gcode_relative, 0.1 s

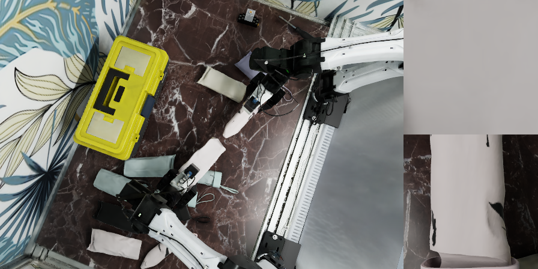R 224 -166 94, 20 51 -83, 93 -38 -1, 52. L 342 130 81, -24 -56 -80, -93 36 2, 59. Camera 312 72 909, 4 -11 -99, -94 -35 0

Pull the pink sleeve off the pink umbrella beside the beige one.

T1 G91 G1 X-0.7 Y0.1 Z0.1 A0.0 B0.0 C0.0 S11.6
T2 G91 G1 X1.1 Y0.7 Z0.3 A-0.1 B0.1 C0.4 S18.0
